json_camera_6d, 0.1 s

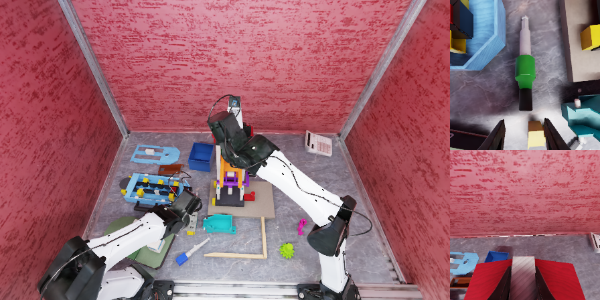R 26 -82 744, 3 -48 88, 100 3 -1, 22. L -143 262 869, 5 25 97, 99 10 -8, 43. Camera 898, 1 -65 -76
{"right": {"position": [0.026, -0.082, 0.744], "rotation": [0.022, -0.878, -0.478, 0.999, 0.033, -0.014], "gripper": 0.022}, "left": {"position": [-0.143, 0.262, 0.869], "rotation": [0.115, -0.963, 0.245, 0.992, 0.099, -0.075], "gripper": 0.043}}

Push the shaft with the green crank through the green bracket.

{"right": {"position": [0.026, -0.077, 0.738], "rotation": [0.030, -0.875, -0.483, 0.999, 0.041, -0.012], "gripper": 0.000}, "left": {"position": [-0.143, 0.262, 0.869], "rotation": [0.115, -0.963, 0.245, 0.992, 0.100, -0.077], "gripper": 0.042}}
